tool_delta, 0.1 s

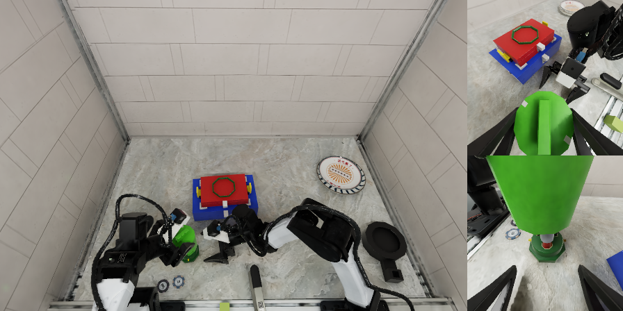R -89 857 322, -91 37 -17, -18 0 98, 90. L -149 741 307, 55 64 53, 70 -2 -71, 72. Camera 886, 1 76 65, 100 -1 0

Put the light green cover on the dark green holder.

R500500500500500500499 L490494512501502504495
